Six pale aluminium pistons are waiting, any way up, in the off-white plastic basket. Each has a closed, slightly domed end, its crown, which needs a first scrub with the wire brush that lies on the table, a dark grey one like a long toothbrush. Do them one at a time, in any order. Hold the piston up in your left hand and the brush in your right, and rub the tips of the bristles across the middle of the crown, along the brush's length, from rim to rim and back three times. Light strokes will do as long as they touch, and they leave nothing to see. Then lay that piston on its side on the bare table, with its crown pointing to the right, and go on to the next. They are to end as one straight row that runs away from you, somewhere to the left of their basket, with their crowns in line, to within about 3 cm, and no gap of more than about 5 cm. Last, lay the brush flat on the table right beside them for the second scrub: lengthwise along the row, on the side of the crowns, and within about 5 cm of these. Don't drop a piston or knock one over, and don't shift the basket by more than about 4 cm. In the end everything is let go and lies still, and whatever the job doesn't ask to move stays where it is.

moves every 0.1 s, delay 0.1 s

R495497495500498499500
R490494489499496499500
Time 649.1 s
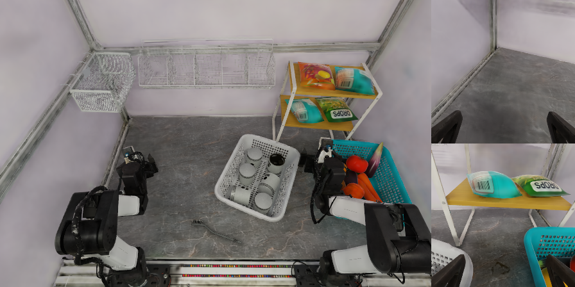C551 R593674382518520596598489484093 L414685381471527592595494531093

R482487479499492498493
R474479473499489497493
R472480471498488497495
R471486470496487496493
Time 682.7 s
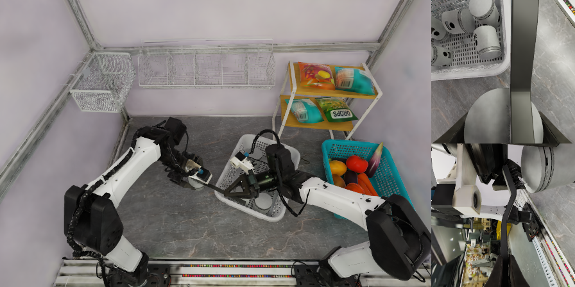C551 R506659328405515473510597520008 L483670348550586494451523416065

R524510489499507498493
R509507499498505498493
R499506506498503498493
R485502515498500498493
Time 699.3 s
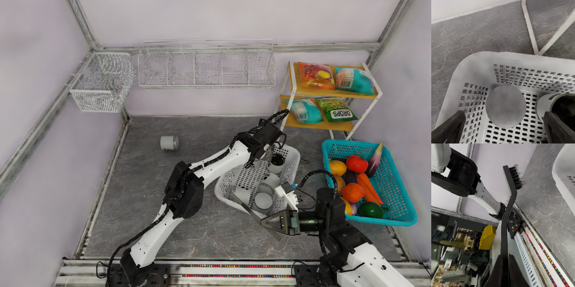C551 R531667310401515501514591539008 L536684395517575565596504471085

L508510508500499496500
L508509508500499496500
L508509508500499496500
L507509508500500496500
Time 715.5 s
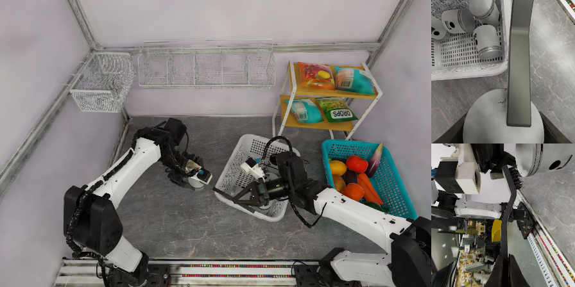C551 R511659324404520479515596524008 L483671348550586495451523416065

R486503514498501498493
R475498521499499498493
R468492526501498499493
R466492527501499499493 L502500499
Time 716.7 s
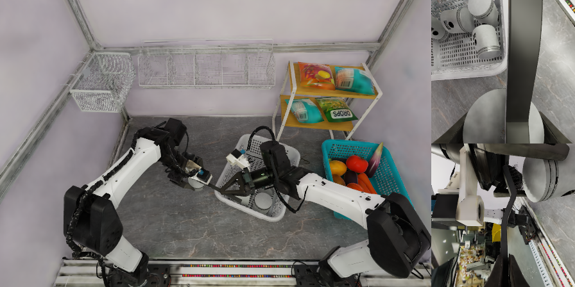C551 R503658329405520475514596524008 L483671348550587494451523416065

R531512486499508498493
R524512490499507498493
R516506493500506499493
R512502492502505500493
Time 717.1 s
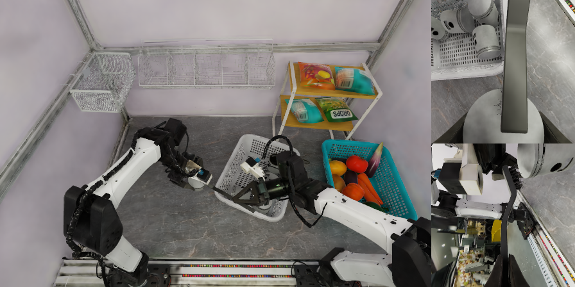C551 R511659324404520480515596524008 L483671348550587494451523416065

R515500490504505501493
R518501488504506502493
R517505490502506501493
R515509493501506500493
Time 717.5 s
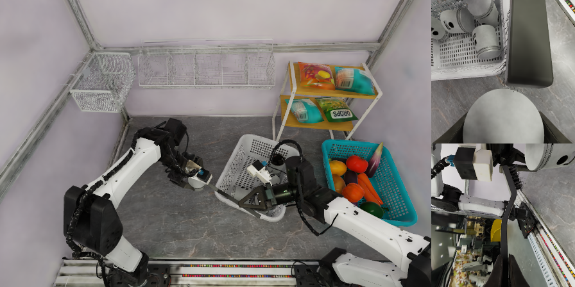C551 R515657319403518482512595529008 L483671348550587494451523416065

R512510497500506499493
R512512498500506499493
R511512498500506499493
R510513498499506499493
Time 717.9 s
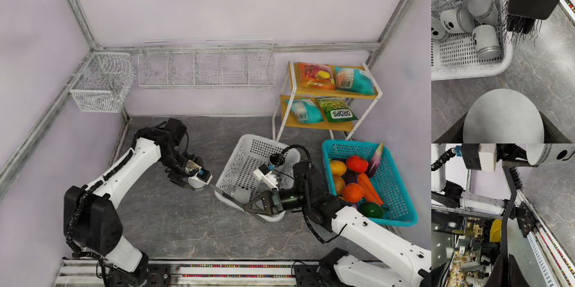C551 R519657316403517485511594531008 L483671348550587494451523416065

R510513499499505499493
R510512500499506499493
R508510501499505499493
R506509500499504499493
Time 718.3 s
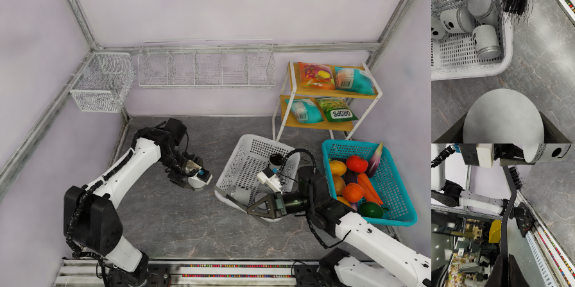C551 R521658315402516487511594532008 L483671348550587494451523416065

R504509502499504498493
R503510502498504498493
R503510502498504498493
R503510503498504498493
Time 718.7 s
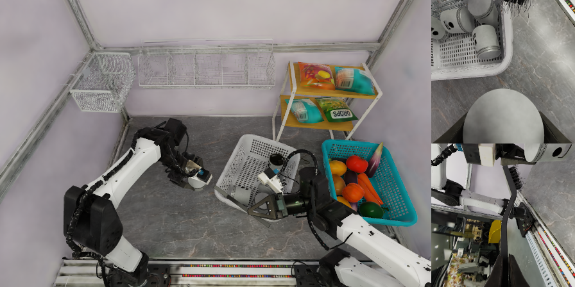C551 R521658314402516487511594532008 L483671348550587494451523416065

R503507503499503499493
R502504503
R501501502
hold
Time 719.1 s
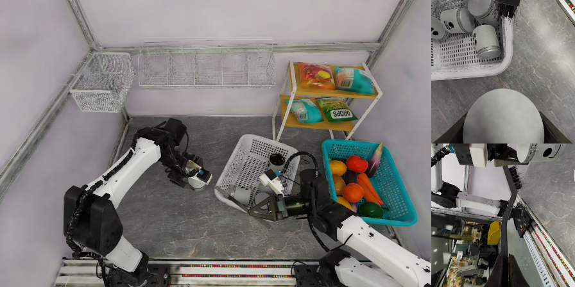C551 R522661315402517490514594531008 L483671348550587494451523416065

hold
hold
R506501497 L497502504500499503490
R512503494 L494504507500498505490
R525506490500501500493 L486508515501494511490
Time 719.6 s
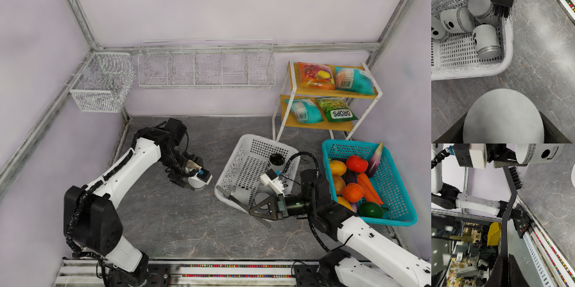C551 R523661315402517492514594531008 L482671348549587494451523416065

R535508486499501500493 L480510522502490516490
R528509485 L483507519502491514490
R527508490497502500493 L478509522502489517490
R528505497497506500493 L474511525502487520490
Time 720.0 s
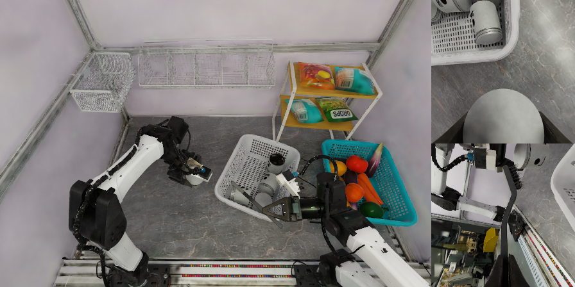C551 R533661316402517501517593533008 L479674353539592499453519414065

R533501509498513501493 L470514530502485524490
R532494514500516502493 L466516532501484526490
R529488516502516503493 L464516531502483527490
R528485518502516504493 L463515530502483527490
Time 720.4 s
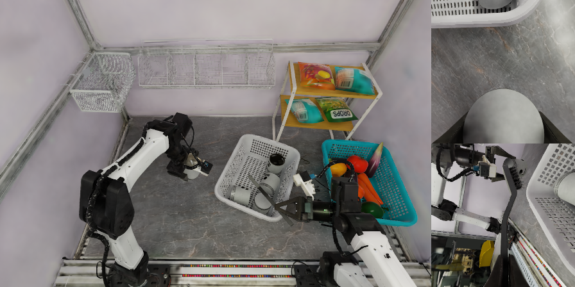C551 R544663321404519521525593528008 L473680363520598504460512409065

R527484520502517504493 L462514529502483528490
R527484522502517504493 L461512530503483528490
R527483523503518504493 L461512530503483529490
R528486526502519504493 L460511528503483529490
